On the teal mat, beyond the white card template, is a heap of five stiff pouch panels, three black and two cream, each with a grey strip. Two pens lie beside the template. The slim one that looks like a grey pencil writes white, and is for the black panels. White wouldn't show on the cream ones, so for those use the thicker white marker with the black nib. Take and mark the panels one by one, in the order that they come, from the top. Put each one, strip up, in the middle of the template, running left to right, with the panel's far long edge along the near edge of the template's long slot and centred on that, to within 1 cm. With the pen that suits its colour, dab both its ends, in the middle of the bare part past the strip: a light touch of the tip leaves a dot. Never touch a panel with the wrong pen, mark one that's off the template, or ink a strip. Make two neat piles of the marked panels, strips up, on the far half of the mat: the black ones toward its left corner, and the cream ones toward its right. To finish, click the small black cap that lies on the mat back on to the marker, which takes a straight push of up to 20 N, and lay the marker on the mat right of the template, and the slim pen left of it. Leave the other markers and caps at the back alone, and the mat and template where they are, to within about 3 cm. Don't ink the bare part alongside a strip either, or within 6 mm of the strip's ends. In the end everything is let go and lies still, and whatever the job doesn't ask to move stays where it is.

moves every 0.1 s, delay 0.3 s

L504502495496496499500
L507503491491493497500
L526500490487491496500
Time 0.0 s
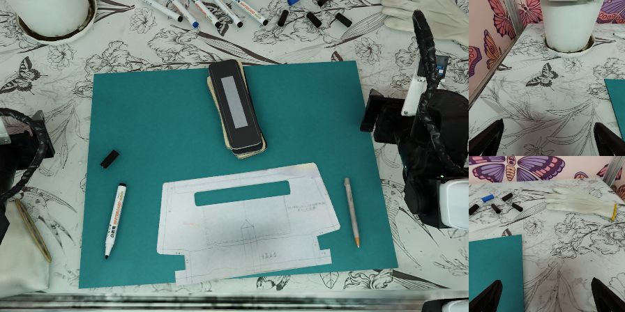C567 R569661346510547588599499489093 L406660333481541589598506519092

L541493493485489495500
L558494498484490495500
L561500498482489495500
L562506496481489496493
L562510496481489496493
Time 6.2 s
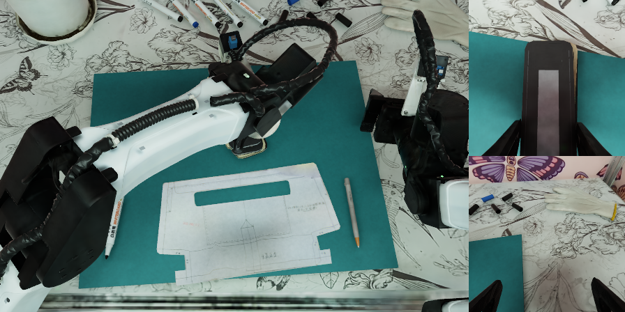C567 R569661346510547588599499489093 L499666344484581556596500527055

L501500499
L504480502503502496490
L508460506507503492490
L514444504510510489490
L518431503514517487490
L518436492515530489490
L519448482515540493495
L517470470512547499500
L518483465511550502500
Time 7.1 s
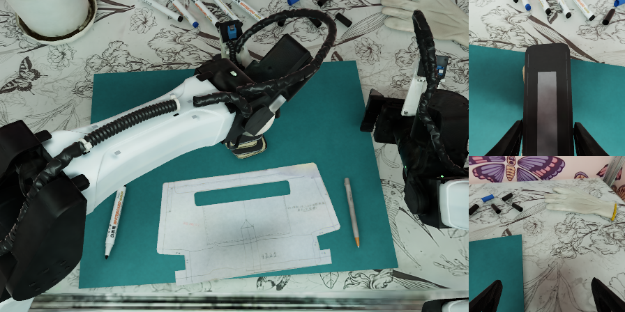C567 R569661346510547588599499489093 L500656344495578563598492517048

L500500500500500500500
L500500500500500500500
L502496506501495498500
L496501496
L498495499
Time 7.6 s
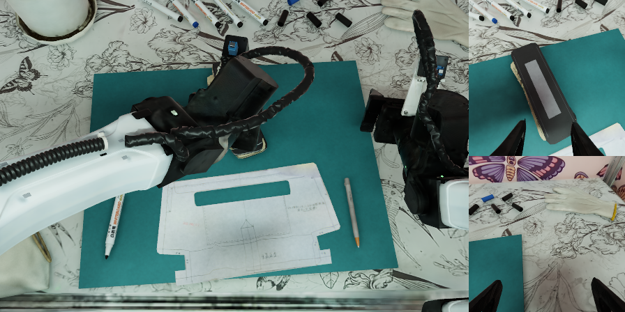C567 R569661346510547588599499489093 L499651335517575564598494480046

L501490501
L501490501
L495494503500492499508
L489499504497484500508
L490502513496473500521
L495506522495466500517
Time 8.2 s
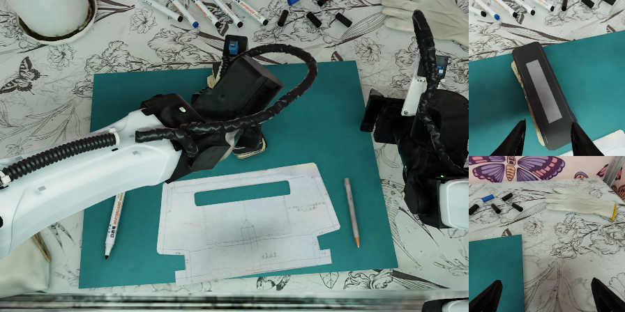C567 R569661346510547588599499489093 L499654335515576563598495483047

L501516525495468500517
L501524520494474502509
L498523511495484503505
L499517507497491502500
L497512502498495502500
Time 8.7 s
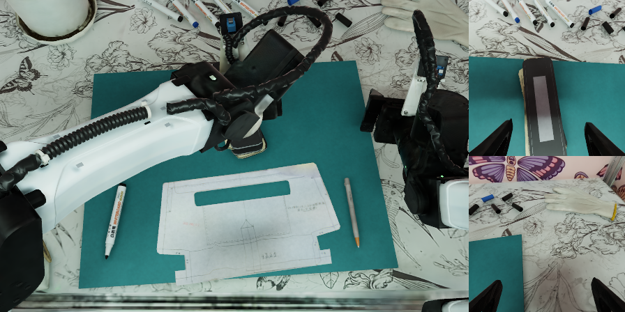C567 R569661346510547588599499489093 L501652343500577564599490512075

L498508502499497502500
L499507502500498502500
L498508502500498503500
L498508502500498503500
L498508502499498503500
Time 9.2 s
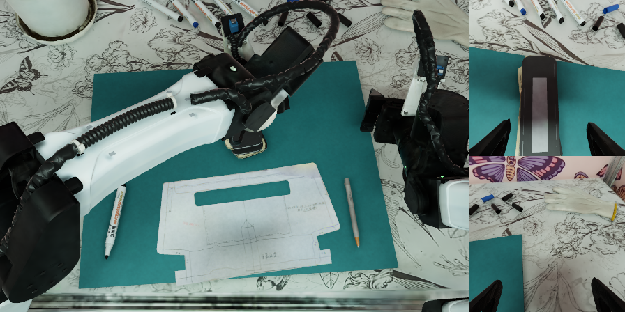C567 R569661346510547588599499489093 L502655344495578562597490520078

L498508501
L498505500
L498501499
hold
hold
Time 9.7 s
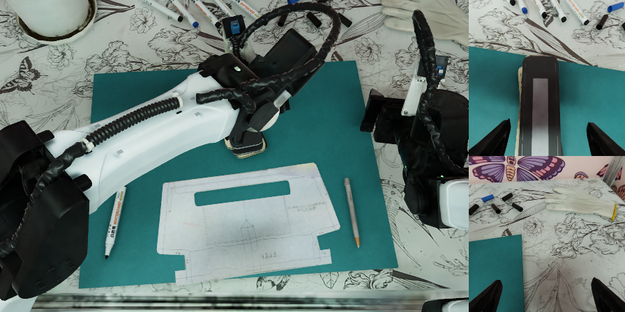C567 R569661346510547588599499489093 L502657345493579561597492522078

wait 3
L500505501
L499511501499500501500
L499517500498500502500
L499524499497500503500
L498525499497500503500
L498522499497500503500
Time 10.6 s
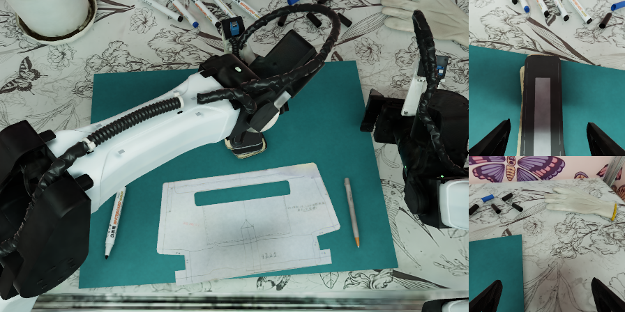C567 R569661346510547588599499489093 L501658345492579561597493522078

L499516499
L499513500
L499509500
L499507500
L499507500
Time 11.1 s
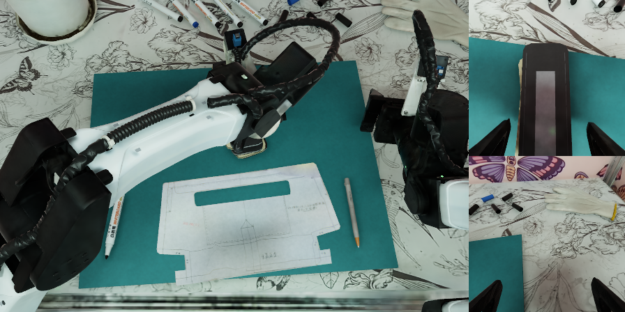C567 R569661346510547588599499489093 L501665344489581558597498522078

L499507500
L498507499
L498507499
L498507499
L498505499
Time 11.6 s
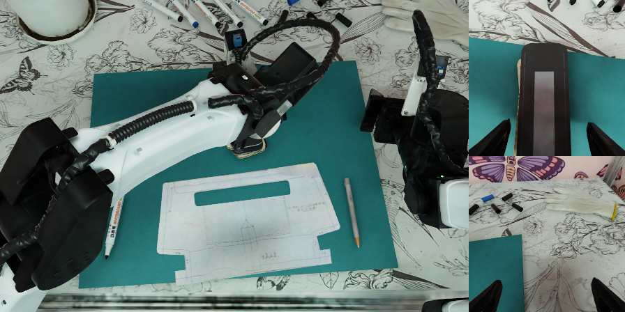C567 R569661346510547588599499489093 L501665345489580558597497522078

L499503500
hold
hold
hold
R500500500500500500460 L499500500499500500469
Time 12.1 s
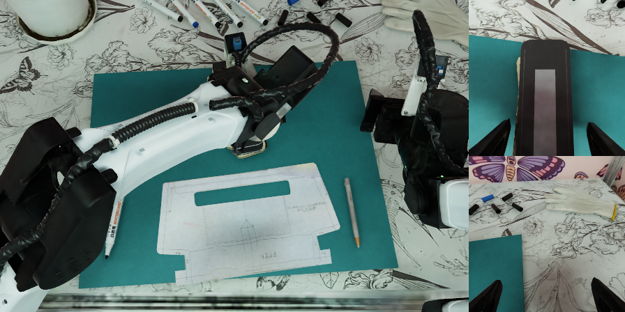C567 R569661346510547588599499489093 L501667344489581558597498522078

R500500500500500500460 L499500500499500500469
R500500500500500500462 L500500500499500500484
R500500500500500500482 L500500499499501500493
R500500500500500500491 L500500499499501500493
L500500499499501500493
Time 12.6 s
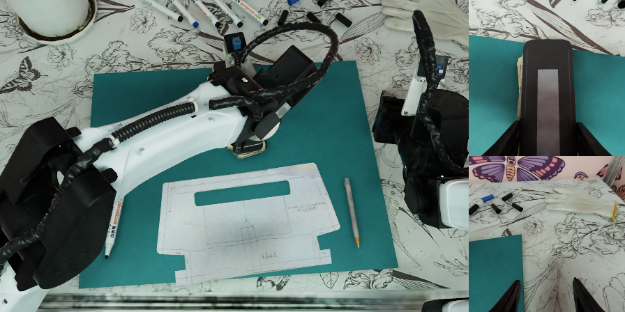C567 R569661346510547588599499489050 L500667344488581558597498522055

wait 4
L504481502503501497490
L508461506506502493490
L513446504510510490490
L519431502514517487490
L521429492517529489490
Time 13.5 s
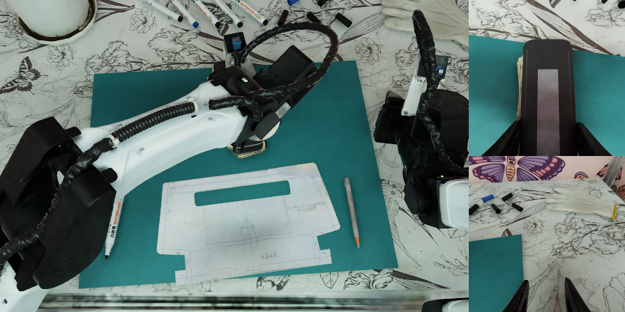C567 R569661346510547588599499489037 L500667344488581558597498522055

L524435485519538490490
L523454473517545495490
L522468467516548498490
L522475464515550499490
L522476463514550498490
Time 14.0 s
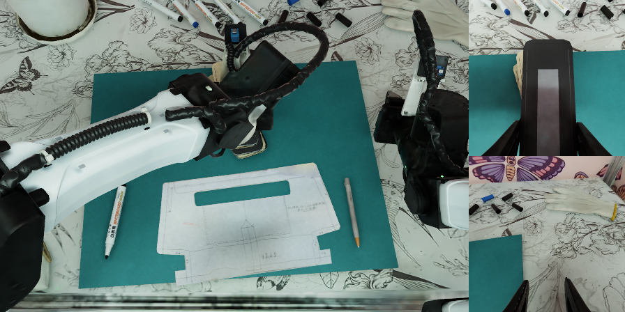C567 R569661346510547588599499489037 L501655339509577563600492495055

R497509485489499501500 L522475462514551497490
R493518469479498502500 L521475461514551496490
R485517453468496503500 L519477460514551495490
R476515444461495505500 L516479461514550495490
R469516434453493506500 L515482462513548494490
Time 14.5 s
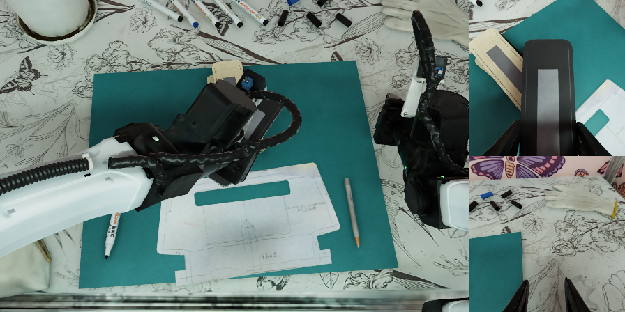C567 R569662344510551586599498489037 L501658322538577550580499440055

R469522422445493506500 L515484462513547494490
R470527414440494505500 L513494464510539494490
R472525411439494504500 L511503467507531495490
R472522421447495504500 L508512475503520497490
R472518431455496503500 L508518483500512499490
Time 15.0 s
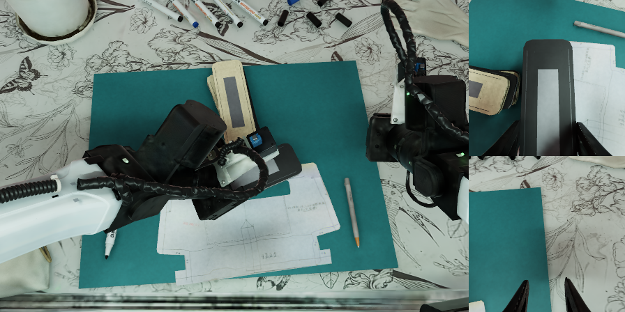C567 R559661329500581559600500500037 L502662307558577525536503407055

R478519446466497501500 L508519490499507500490
R484520460475498500500 L507520492498504500490
R494518473483500498500 L507512494499503499490
R499514482487501498500 L509505496500503497490
R502508487491501498500 L510499497501503497490
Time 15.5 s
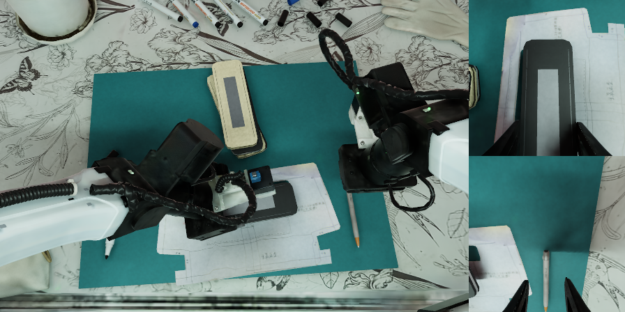C567 R548668309495599511599504509037 L500672300557581512518501402055

R502504490493501499500 L508499497501503497490
R501501492495501499500 L507498497501502498490
R501500492496501499500 L507498497501502498490
R501500492496501499500 L507498497501502498490
R502500492496501499500 L507498497501502498490
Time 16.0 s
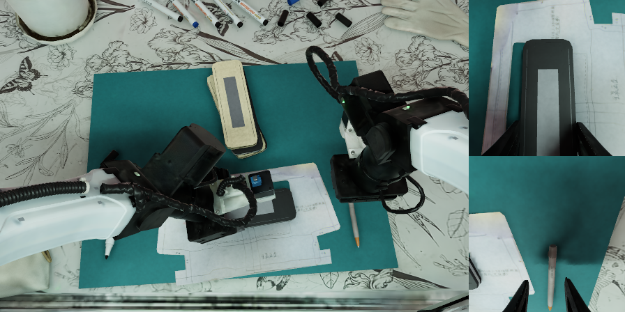C567 R547672306496600502599504509037 L501675299557582510518500402055

R501500492496501499500 L506498497501502498490
R501500494496501499500 L505498497
R500500496 L504498498
L503498499
L502498500
L501498500
L501498501
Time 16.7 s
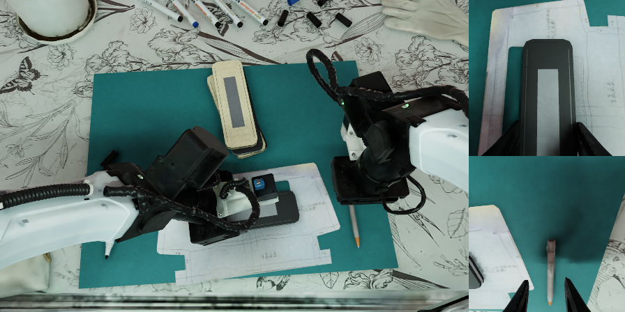C567 R547672304497600499600504508037 L502675298558581510516500401055

L501498501
hold
hold
hold
hold
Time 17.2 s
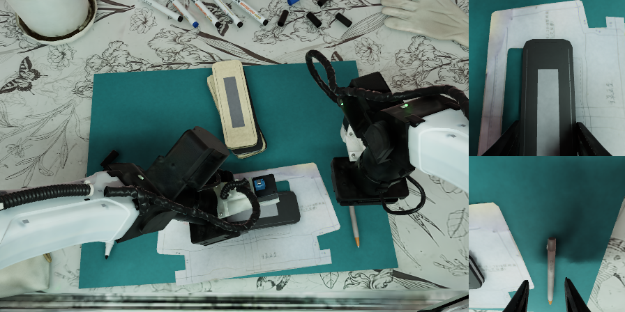C567 R547672304497600498600503508037 L502675298558581509516500401055

R502506498498499499500
R503511495495499498500
R504515492493499497500
R504515492492499497500
R504512493494499498500
R503509495496499498500
R502504498
R502502499
